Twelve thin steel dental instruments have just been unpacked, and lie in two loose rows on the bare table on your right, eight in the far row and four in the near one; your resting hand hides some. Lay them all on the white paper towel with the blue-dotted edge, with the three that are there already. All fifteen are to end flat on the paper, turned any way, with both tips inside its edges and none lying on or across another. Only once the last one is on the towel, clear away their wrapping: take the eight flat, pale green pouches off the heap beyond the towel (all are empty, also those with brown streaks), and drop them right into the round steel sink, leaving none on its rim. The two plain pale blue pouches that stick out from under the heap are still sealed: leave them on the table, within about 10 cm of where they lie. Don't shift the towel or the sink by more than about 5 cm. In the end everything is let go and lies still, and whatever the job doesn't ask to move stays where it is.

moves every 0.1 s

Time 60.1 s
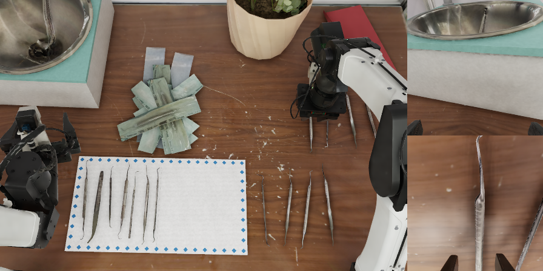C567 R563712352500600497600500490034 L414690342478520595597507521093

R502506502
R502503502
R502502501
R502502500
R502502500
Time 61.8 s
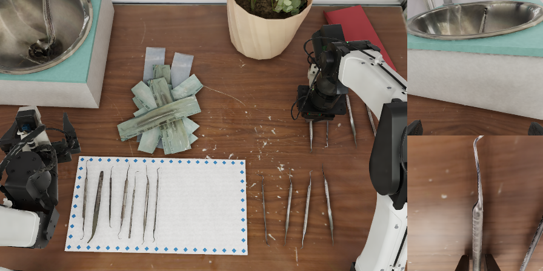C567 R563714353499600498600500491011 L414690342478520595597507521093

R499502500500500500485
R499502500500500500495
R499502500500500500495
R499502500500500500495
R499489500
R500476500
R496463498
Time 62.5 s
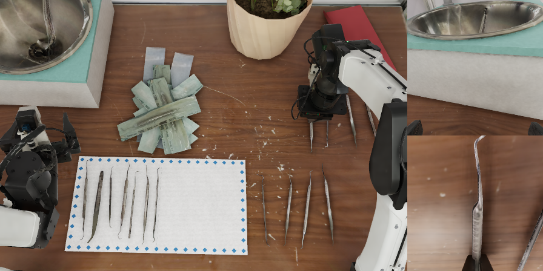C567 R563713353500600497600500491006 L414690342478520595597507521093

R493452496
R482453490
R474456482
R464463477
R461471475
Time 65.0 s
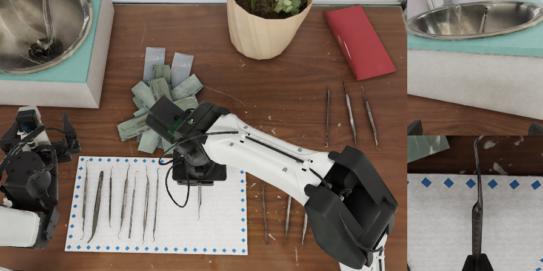C567 R495704311500600497600500498006 L414690342478520595597507521093

R464490478501503500495
R464490478501503500495
R477490485501503500495
R482494486501504500495
R484497488501504499495
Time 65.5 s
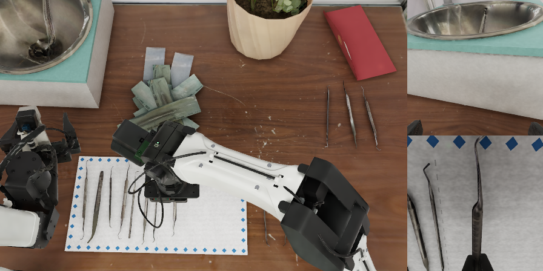C567 R483705304499600497600501498006 L414690342478520595597507521093

R482498488501503499495
R485496491
R492497494
R496498499
R497501500
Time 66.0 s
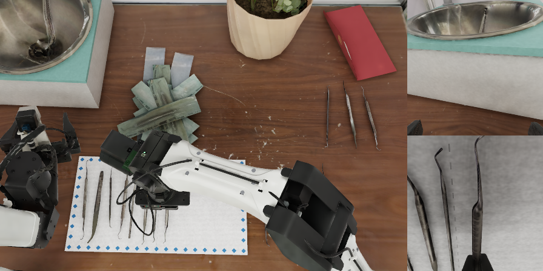C567 R479708301500600497600499497006 L414690342478520595597507521093

R496503500
R497504499
R497504499
R497504498
R497504498
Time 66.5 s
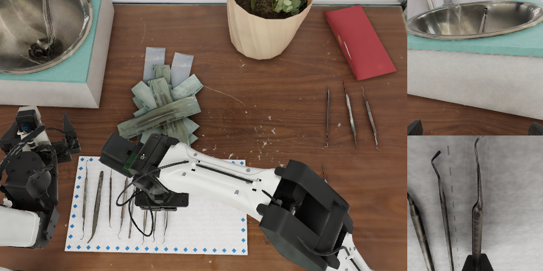C567 R479711301500600497600500497006 L414690342478520595597507521093

R498501498
R498498499
R498495499
R498495499
R498495499
R499495498
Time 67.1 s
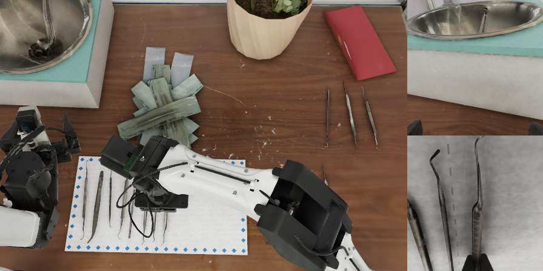C567 R478712301500600497600500496006 L414690342478520595597507521093

R499495499
R500495500
R500495501
R500495502
R500495501
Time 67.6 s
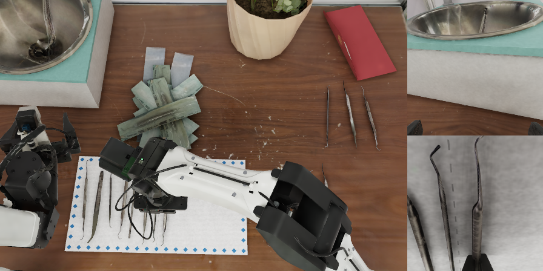C567 R478712301501600498600499496006 L414690342478520595597507521093

R500495501
R499495501
R499496501
R498496501
R499497501
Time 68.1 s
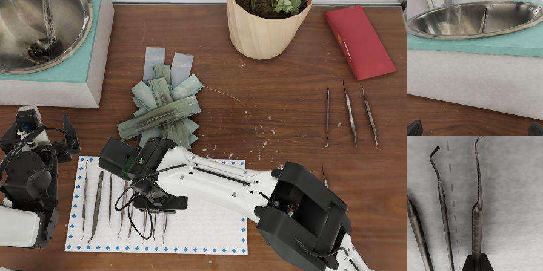C567 R478712301501600498600499496006 L414690342478520595597507521093

R499497500
R499498500
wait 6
R500500500
R500502500
R500503500500500501514
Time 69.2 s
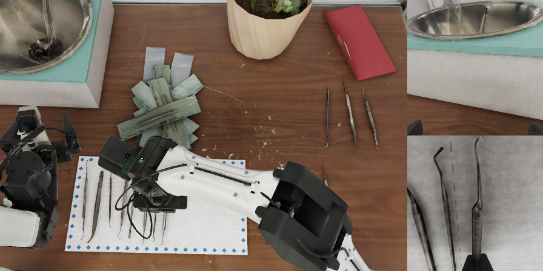C567 R478711301500600498600500496007 L414690342478520595597507521093

R500503500500500501511
R500504500500500500509
R501504500
R501505500
R501505499
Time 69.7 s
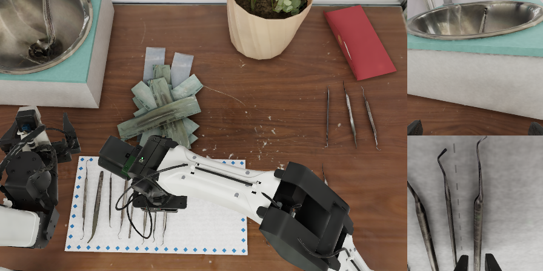C567 R478711301500600499600500496017 L414690342478520595597507521093

R502492500
R503478500
R512469506
R520463512
R532470517500501500500
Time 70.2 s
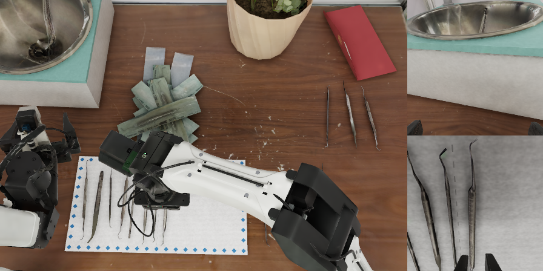C567 R480703302499600499600501496017 L414690342478520595597507521093

R540482522
R546495522498501498500
R546502521498500497500
R541502521498499499505
R538499523499499501505
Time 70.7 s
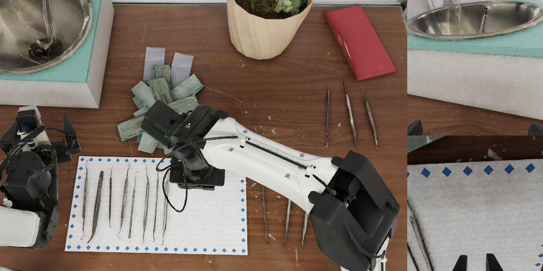C567 R498701311501600498600499491020 L414690342478520595597507521093

R536497524
R536498524500499502500
R536499523
R536500523
R536500522500498501500
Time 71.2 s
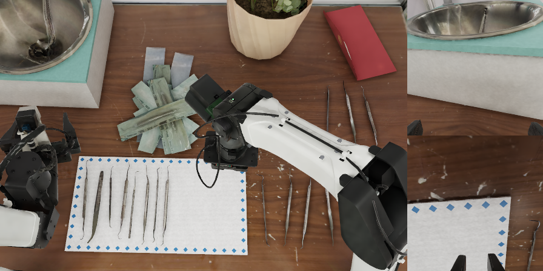C567 R512701319501600498599499489021 L414690342478520595597507521093

R536499522
R537499522500498501505
R537499523500498501505
R538499523500498501505
R538500522
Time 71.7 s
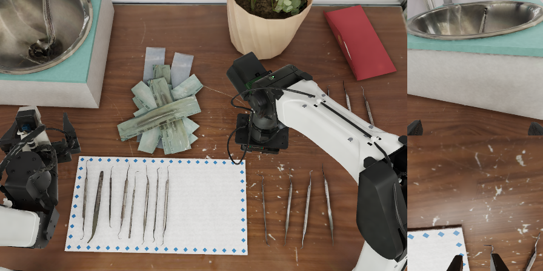C567 R529701329500600498599500486027 L414690342478520595597507521093

R538500522500498501500
R538500521
R538500522500498501500
R537500523
R537500525500498501500
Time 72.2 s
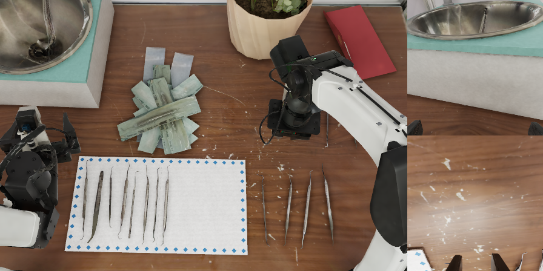C567 R545700337500600499599500484028 L414690342478520595597507521093

R536501526
R537504525498498501506
R538507522497498500506
R539507520496499500500
R538507520496499500500
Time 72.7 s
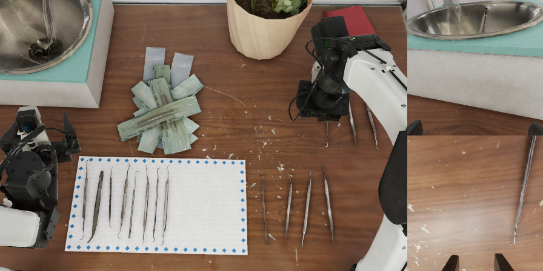C567 R560699348499600502598501482033 L414690342478520595597507521093

R538509520496499501500
R537511518496498501500
R526511510496498501500
R516519506496497501500
R509524503496497501500
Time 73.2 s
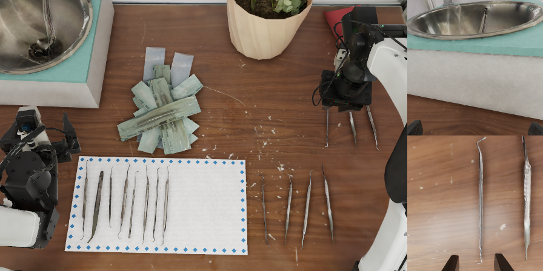C567 R572701354499600501598501481033 L414690342478520595597507521093

R508528504496498501500
R506530504497499501500
R506528502497499501500
R504526501
R503523501
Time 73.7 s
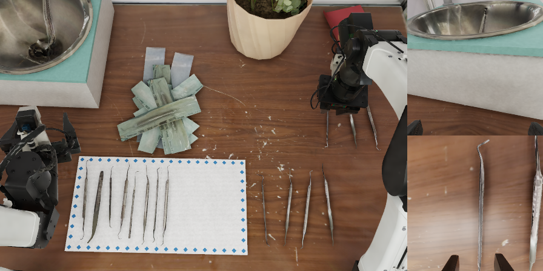C567 R573707355499600500599501483033 L414690342478520595597507521093

R503523500
R503523499
R503523499
R503521500
R503518499
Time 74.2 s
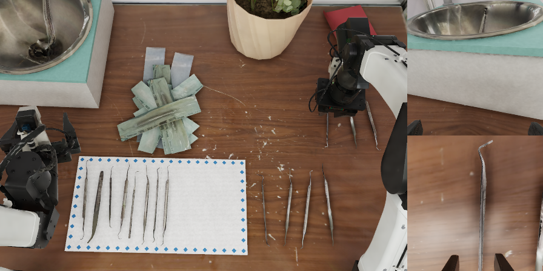C567 R573710355499600500599501483033 L414690342478520595597507521093

R503516499
R503515498497500501500
R503514498497500501500
R503514497497500501500
R503512497497500501500
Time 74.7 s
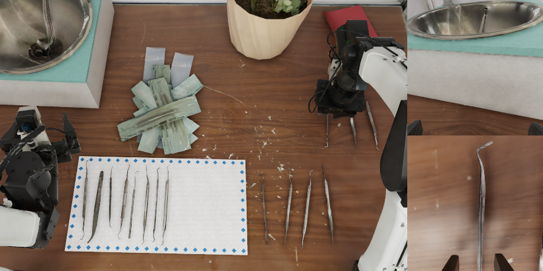C567 R573713355499600499599500483033 L414690342478520595597507521093

R502507498
R500502500
hold
hold
R500501501500500500467
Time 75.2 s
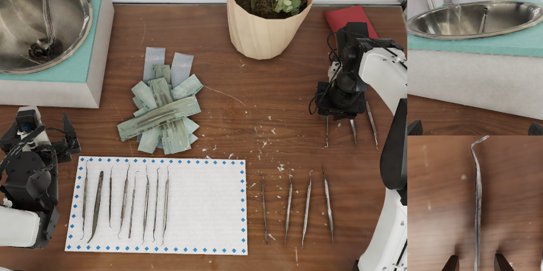C567 R574713354499600498599500483023 L414690342478520595597507521093

R500501501500500500467
R499501500500500501487
hold
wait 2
R500487500
R500474500
